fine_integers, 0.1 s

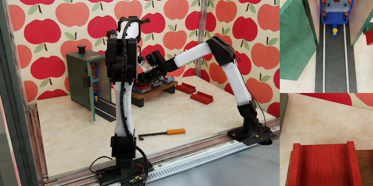R 493 5 130, 78 27 -56, 33 -95 1, 84. L 377 192 295, 66 24 -71, 34 -94 -1, 79. Camera -699 577 632, 83 -40 -40, -43 -90 0
49347,545,13018,-26141,-4427,-13886,8379,37686,19208,29488,-27463,-4705,-11263,7880

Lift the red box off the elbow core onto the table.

49699,798,12312,-26012,-4626,-13689,8484,37698,19217,29486,-27440,-4708,-11269,7870
